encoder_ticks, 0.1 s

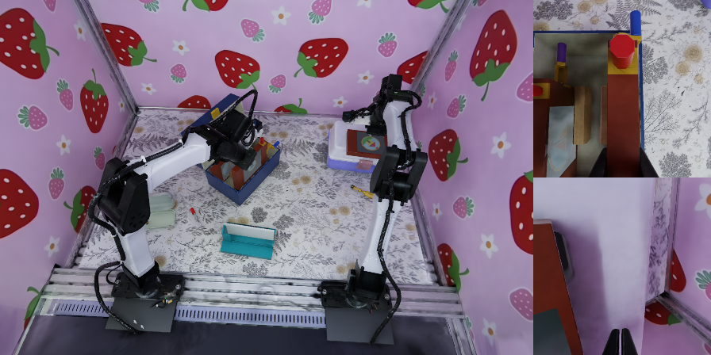R joints -9 133 129 -59 -1 -93, 551 -395 152, 46 -6 -89, 88 -11 46, 3. L joints -35 104 87 -40 0 0, 379 33 163, 44 -31 -84, -58 -82 0, 20. Camera -194 -42 911, 56 1 -83, 4 -100 1
1944,3561,3519,1375,2033,995,3,1646,3234,3036,1596,2045,2042,20

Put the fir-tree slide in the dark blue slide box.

1944,3561,3519,1375,2033,995,4,1649,3227,2991,1623,2044,2040,0
